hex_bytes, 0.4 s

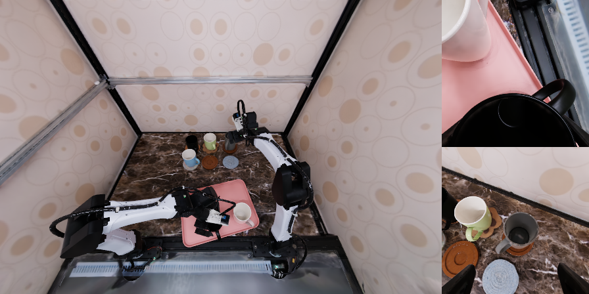R 90 583 586, -29 68 68, 91 -2 42, 95. L -27 717 150, 46 87 -15, -29 -1 -96, 95. Camera 798, 0 77 64, 100 0 0

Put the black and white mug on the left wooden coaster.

65589567E8587A17A00008058078038057F77FA414
